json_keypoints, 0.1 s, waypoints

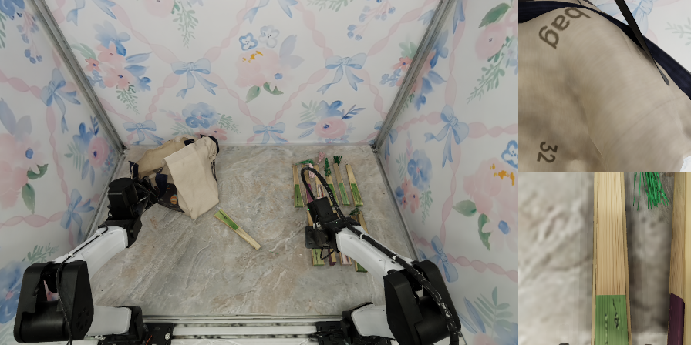R 272 -234 48, 37 0 -93, 0 -100 0, 40. L 426 330 178, 94 10 -33, 25 47 85, 7. Camera -120 -40 889, 63 0 -78, -1 -100 0
{"right": {"points": [228.4, -234.8, 160.1, 272.2, -204.3, 48.5, 272.4, -264.5, 48.4]}, "left": {"points": [313.7, 318.3, 217.7, 429.7, 336.8, 189.6, 423.1, 324.1, 166.8]}}

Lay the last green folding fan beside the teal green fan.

{"right": {"points": [230.0, -203.8, 190.7, 272.6, -174.4, 78.3, 272.5, -234.4, 78.6]}, "left": {"points": [313.9, 319.5, 218.7, 429.0, 335.1, 186.9, 423.9, 325.7, 170.0]}}
